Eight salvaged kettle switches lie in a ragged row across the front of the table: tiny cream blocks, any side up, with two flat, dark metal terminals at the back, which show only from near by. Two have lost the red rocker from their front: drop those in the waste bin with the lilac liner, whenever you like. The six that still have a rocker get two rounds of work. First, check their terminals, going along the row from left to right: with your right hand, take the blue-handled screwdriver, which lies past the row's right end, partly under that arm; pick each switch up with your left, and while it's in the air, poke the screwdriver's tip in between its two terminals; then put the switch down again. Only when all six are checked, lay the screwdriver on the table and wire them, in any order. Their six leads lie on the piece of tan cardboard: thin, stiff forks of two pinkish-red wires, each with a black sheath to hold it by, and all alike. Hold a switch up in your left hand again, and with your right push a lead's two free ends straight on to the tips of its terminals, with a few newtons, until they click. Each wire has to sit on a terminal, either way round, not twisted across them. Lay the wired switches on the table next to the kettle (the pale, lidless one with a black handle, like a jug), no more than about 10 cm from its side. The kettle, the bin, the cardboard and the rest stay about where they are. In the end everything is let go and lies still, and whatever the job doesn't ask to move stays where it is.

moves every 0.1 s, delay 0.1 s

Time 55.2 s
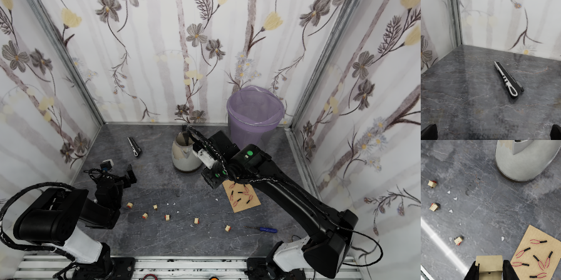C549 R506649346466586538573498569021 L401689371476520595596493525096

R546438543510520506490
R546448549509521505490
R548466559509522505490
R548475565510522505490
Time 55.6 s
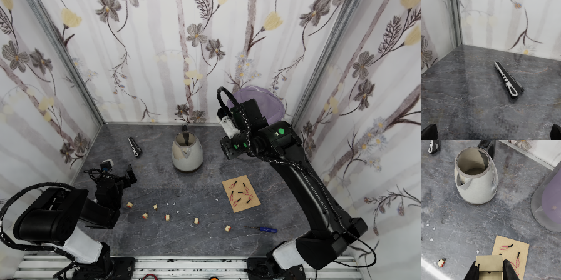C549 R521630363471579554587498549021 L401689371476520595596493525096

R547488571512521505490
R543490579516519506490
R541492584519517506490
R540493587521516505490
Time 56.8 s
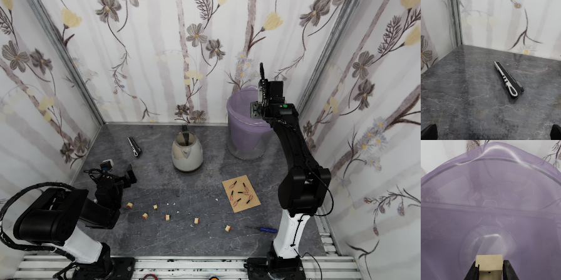C549 R554642420495562578600498508021 L401689371476520595596493525096

R502470507511501501490
R502471506510501501490
R502474505509501501490
R502481503507501501490
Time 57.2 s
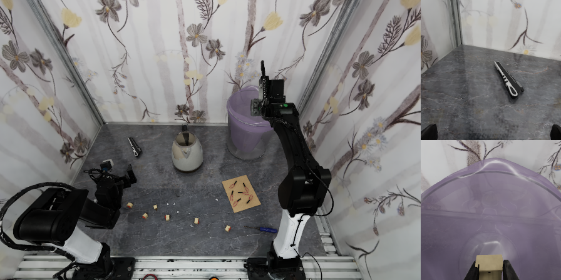C549 R554637422495557582600498508021 L401689371476520595596493525096

R502489501504501500490
R502493499
R502495497
R501496497
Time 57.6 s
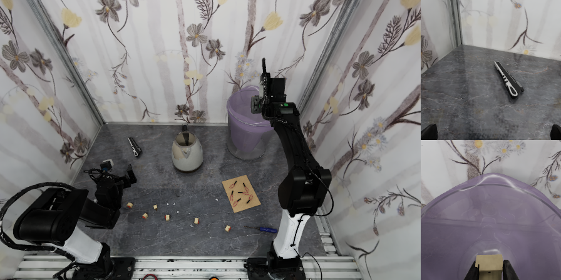C549 R554635423495555583600498507021 L401689371476520595596493525096

R501497497
R500497497
hold
R500502499
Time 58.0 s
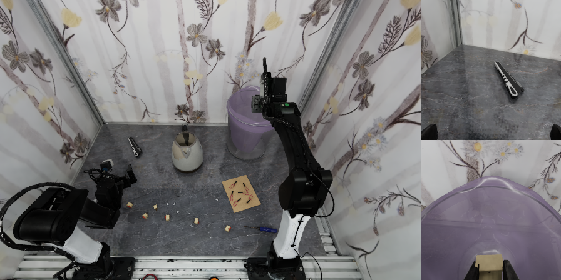C549 R555633422496554584600498507021 L401689371476520595596493525096

R500504500
R500504500
R500504500
R500504500
R500504500
R500504500
R500504500
R500504500
R500504500
R500504500499500500521
R500504500499500500521
R500504500499499500517
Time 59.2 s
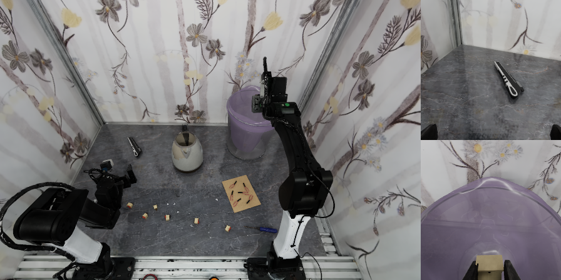C549 R555633422496554584600498507039 L401689371476520595596493525096

R500503500
R500502500
hold
R500498484496496496500
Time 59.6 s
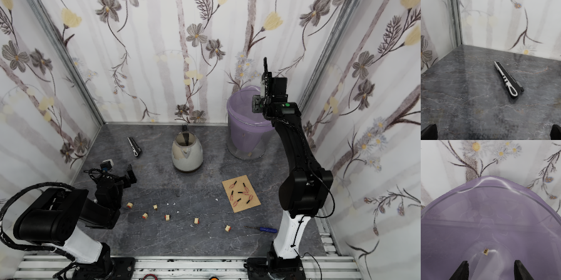C549 R555634422496554584600498506040 L401689371476520595596493525096

R502495469493492491500
R504489444488486485500
R505481425485481481500
R505478414483478480500
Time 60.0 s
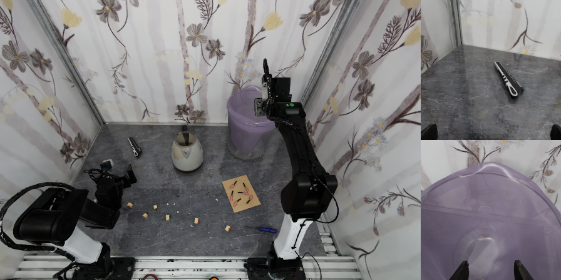C549 R557632411496562578598488515040 L401689371476520595596493525096

R504481411481475480500
R503488409480474481500
R503497407477473482500
R502513404476472484500 L501501496497502502460
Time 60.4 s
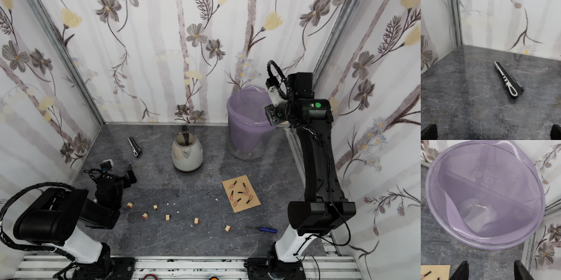C549 R561622385494573568589473538040 L401689371476520595596493525096

R502524403476472486500 L502503491493504503460
R500539411477473489500 L504504485488507505466
R498546423479474492500 L505508480484508507486
R497553441481476495500 L505517477480510508493
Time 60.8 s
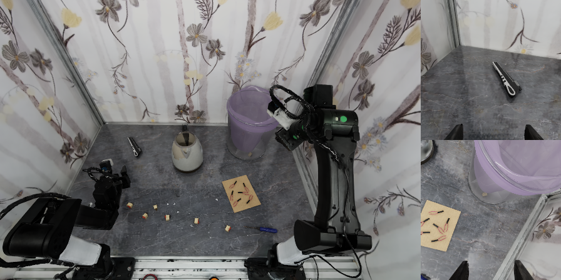C549 R564629358491585551574471561040 L402685369480521596598496522044

R497556454483477497500 L507527475476511508500
R496559460485477499500 L507532473474511507500
R496559462487477501500 L508532472473512507500
R496558464490478502500 L508529471473513506500
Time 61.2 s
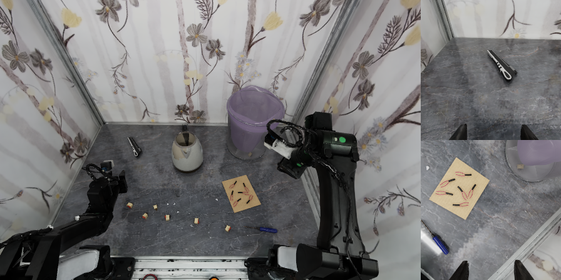C549 R566648343487593533560481578040 L404688363487536592599506512044

R497557465492478504500 L509525472474514506500
R496559465493479506500 L510519471475515504500
R496560464493480507500 L512516470475516503500
R495562463494482509500 L513517465473518502500
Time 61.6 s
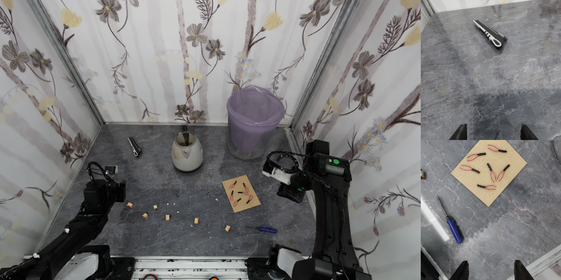C549 R568671329479596520546491588040 L407693354497557582599512495044

R495562463495484511500 L515519461471519500500
R495563464497488513500 L517523453469521496500
R494564466498490514500 L520525446467523493500
R492556475500491512500 L519528451474519493500
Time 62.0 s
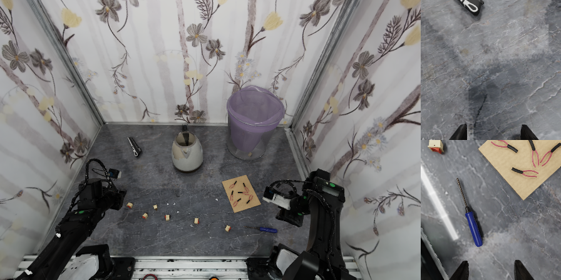C549 R570691318471595514542499591040 L409698345509575566597507479044

R491547484501491509500 L519530459482515493500
R491526495502492507500 L515522472489510495500
R491511498501494506500 L510516480493506496500
R491502498500496507500 L506508488495503497500
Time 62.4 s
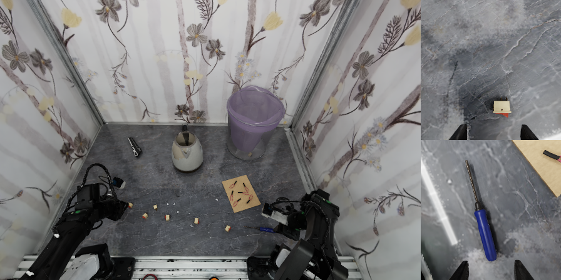C549 R571702316469594516536496593040 L413704337519582554595500467044

R488500495498498508500 L504505491497502498500
R487500492496499508500 L504506491497501498500
R485500491495499509500 L504506491496501498500
R486500490495499508500 L503505492496501498500
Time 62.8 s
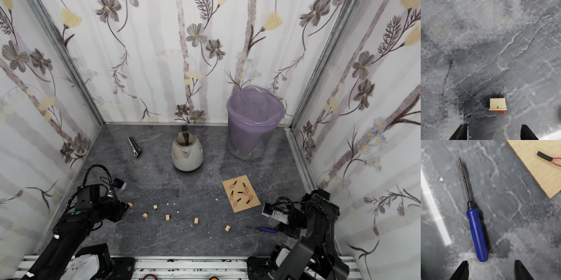C549 R571702316468593518535494593040 L413704336520582554594499467044

R488500491495499506500 L502504495497501499500
R491500492496500504500 L501502497
R495499495497500502500
R498500497
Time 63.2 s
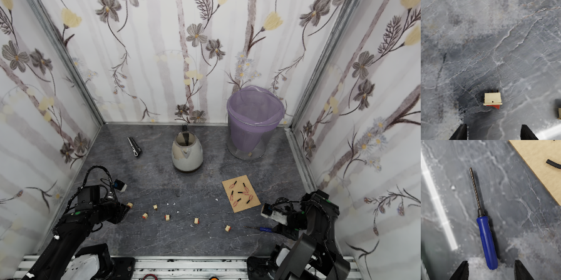C549 R568702314463592513535501594040 L414705335521583552594497466044

hold
hold
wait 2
R497511502500499500500
R494521503500498500500
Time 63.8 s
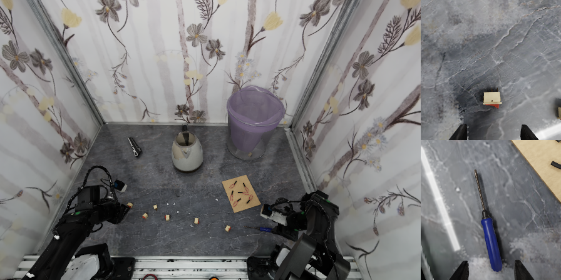C549 R567703314462592513534501594040 L414705335521583552594497466044

R495521503
R497520507503500498500
R500518511505501497500
R499518511504501498500
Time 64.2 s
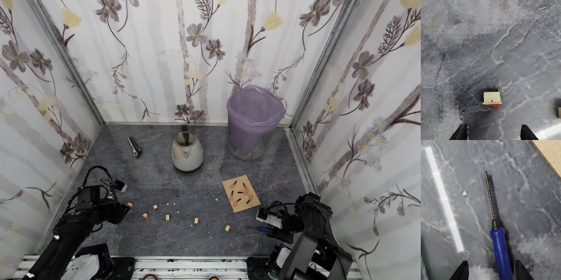C549 R564710312460591508531505595040 L414705335521583552594497466044

R500516512504502498500
R502512512504502498500
R502510510504502498500
R502509510504502498500
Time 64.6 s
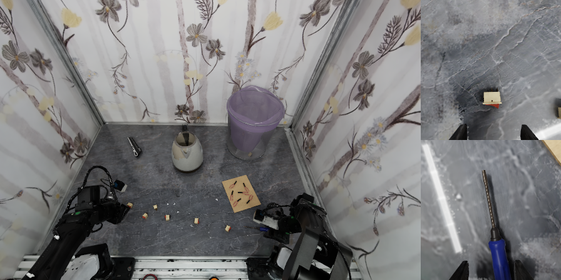C549 R563714313461592508531505595040 L414705335521583552594497466044

R500509509504502499500
R500508508503502499500
R501506508503502499478
R502503508503501499478
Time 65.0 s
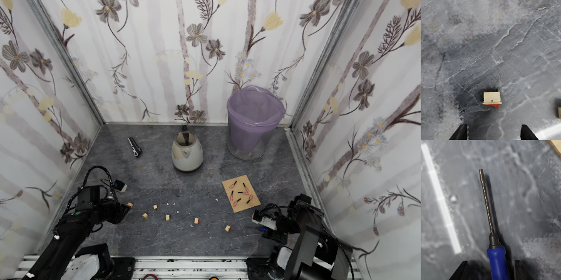C549 R562716314461592509532503595024 L414705335521583552594497466044

R503502507503501499489
R502501505503501499500
R502501505503501499500
R502501505
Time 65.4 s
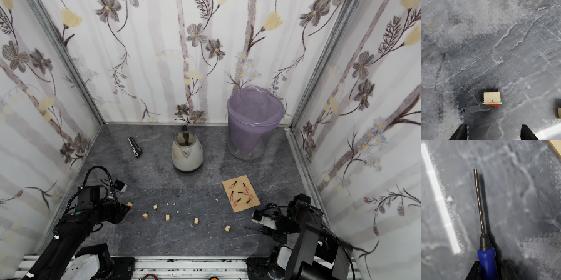C549 R562716314461592510532503595019 L414705335521583552594497466044

R503500505503503502500
R503500504504505504500
R502499504505507508500
R501499503506507511500
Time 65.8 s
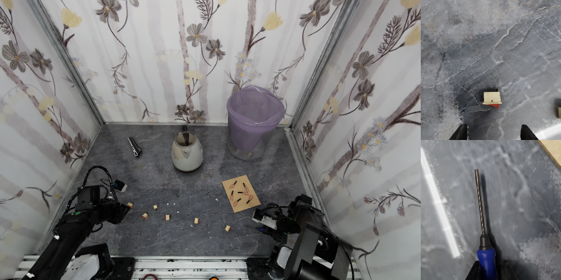C549 R562716315459590514537503593019 L414705335521583552594497466044

R500499503507506513500
R499499504509505513500
R499499504509504511500
R498500503509503509500
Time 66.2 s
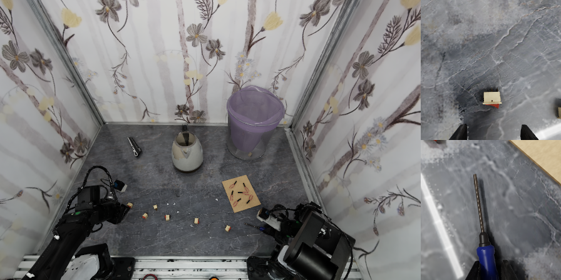C549 R562716315448582523545504589019 L414705335521583552594497466044

R499500502507501505500
R499500501505499503500
R500500501503498501500
hold
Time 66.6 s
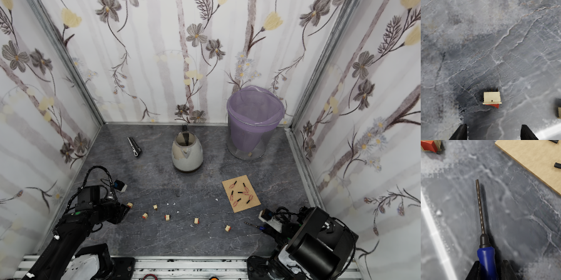C549 R562716316444578527546502589019 L414705335521583552594497466044

hold
hold
R502500500501500499482
R501500500500500499482
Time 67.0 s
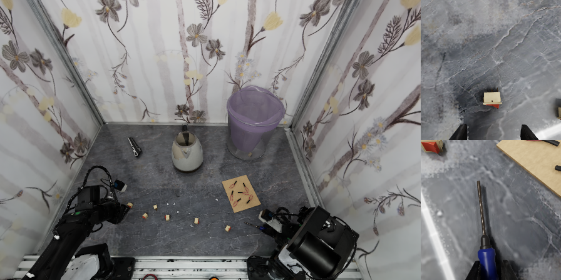C549 R562716316444578528546501589015 L414705335521583552594497466044

R501500500500500500487
R500500500500500500487
R500500500500500500487
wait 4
L503507506
L505512510500499500500
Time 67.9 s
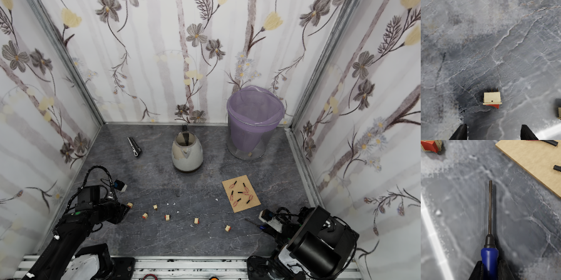C549 R562716316444578528546501589014 L414705335521583552594498466044

L505513511
L503511512501497499500
L500507513503496500500
L501506513504497500500
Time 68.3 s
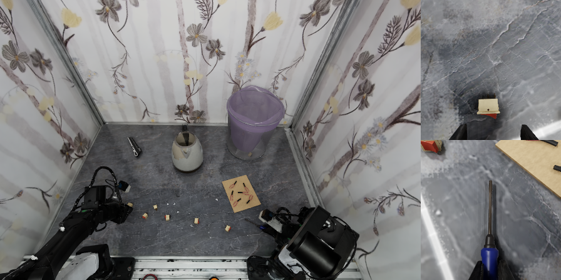C549 R562716316444578528546501589014 L415711337521584550594496466044

L501505512503498500500
L501505510502498500500
L501504510
L501505509
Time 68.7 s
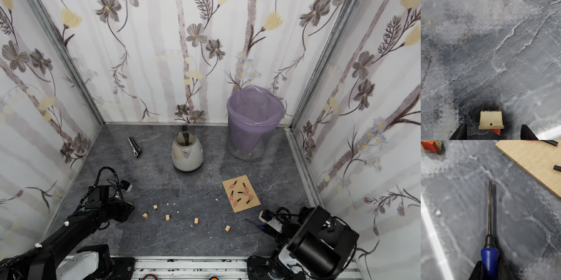C549 R562716316444578528546501589014 L416713339520584551594497467044

L501505507
L501503505
L501500504
L500499503
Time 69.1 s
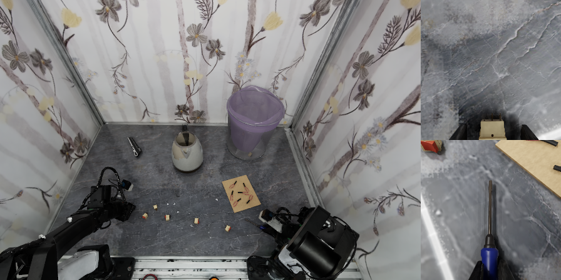C549 R562716316444578528546501589014 L416715340520583552595498468044

hold
hold
hold
L501501500500499499460
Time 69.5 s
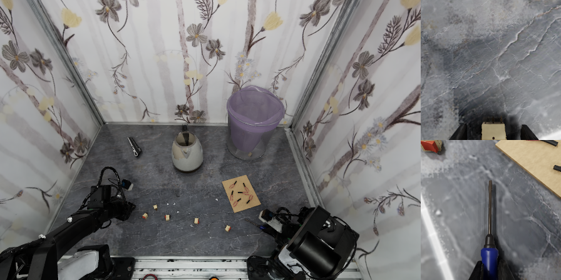C549 R562716316444578528546501589014 L416715341520583552595498468033

L500501500500499499460
L500501500500500500479
L501500500500500500480
L501500500500500500480
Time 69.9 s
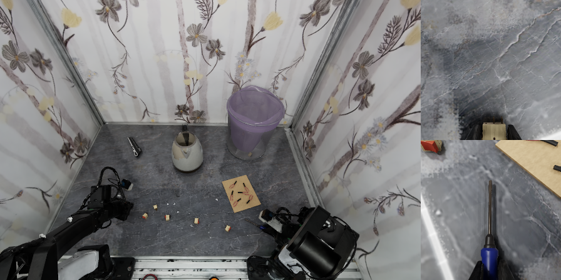C549 R562716316444578528546501589014 L416715341520583552595497468021

L500501499500500500480
L500500499
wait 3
R500491500 L500489499
R499483500 L500477499
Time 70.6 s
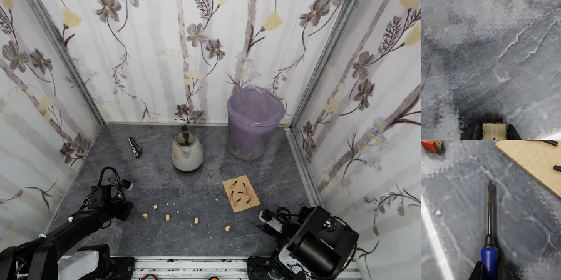C549 R562716316445578528546500589014 L416714340520583553595497468021

R495475502499498500490 L509460500504507504490
R491471503497496502490 L519447504508514509490
R483469504495494504490 L532449504516526516490
R478468505493493505490 L538459501520534522490
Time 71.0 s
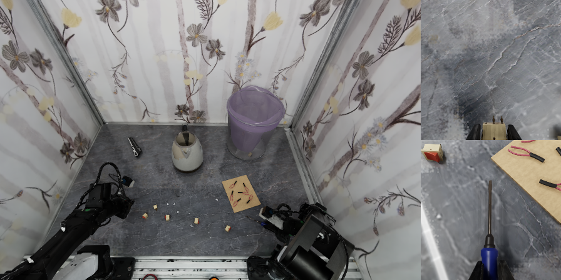C549 R561709319445579527541497591014 L423701342523578559590507456021

R473471509492490506490 L541471499525538525490
R471475512491488506490 L543475502529539526490
R469479515490488506490 L546478506534537524490
R469481516490488505490 L549479509538536523490
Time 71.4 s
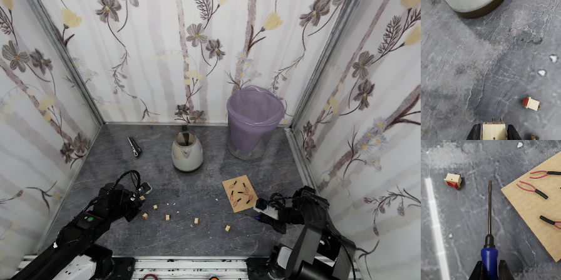C549 R553701322440579512524503597014 L440694340534569564558539428021

R467482519490489505490 L548478513539530519490
R465483522490489504490 L547475516539526515490
R462485524490491504490 L542473518537520510490
R461485524490492503490 L540471517535516506490
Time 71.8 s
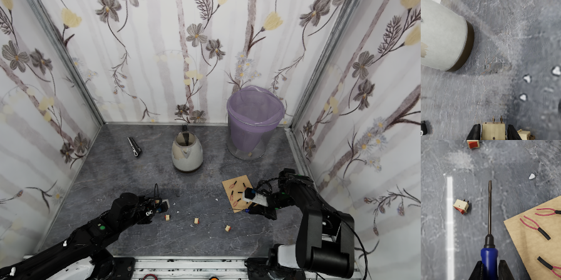C549 R542697329438579495506511599014 L455695339545558568521567429021

R460485524489494502490 L537470516534512502490
R460485525489496502490 L536469515532511500490
R459486524489498501490 L534468515531508498490
R458487522488499501490 L534465514530507497490
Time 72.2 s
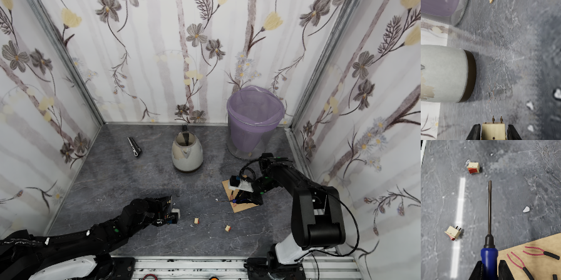C549 R528693339440578482496520598014 L466697340552546572502583445021

R459488517489500501490 L535465513529506496490
R461489513491501501490 L534465512528505495490
R465491507493502501490 L537466512524503493490
R467492506494503501490 L541464513519501492490
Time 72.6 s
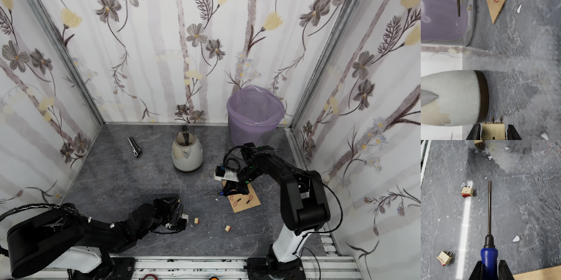C549 R517691343441577475494526596014 L476698339557537574493591459021

R477494505496503502490 L533461514515499490490
R486496506498503502490 L522462515512498489490
R492497506499503502490 L509472511508497492490
R494497506500502502490 L506481509506498494490
